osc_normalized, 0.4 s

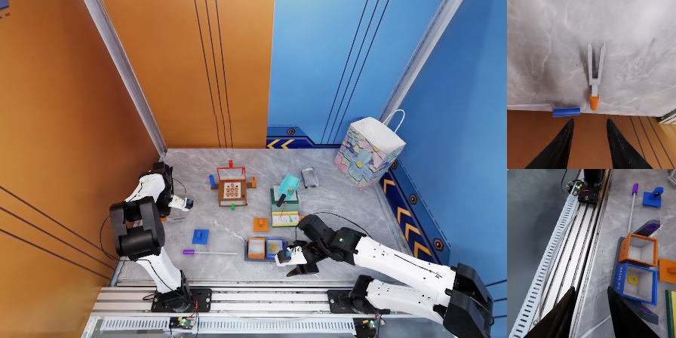R 86 -59 118, -16 62 -77, 97 24 0, 43. L 315 439 82, 0 29 -96, -100 -7 -2, 44. Camera -124 54 879, 64 1 -76, 1 -100 0

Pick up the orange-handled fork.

[0.000, 0.000, 0.000, 0.000, 0.000, 0.000, 0.05, -0.002, 0.003, -0.015, 0.000, 0.000, 0.000, 0.05]
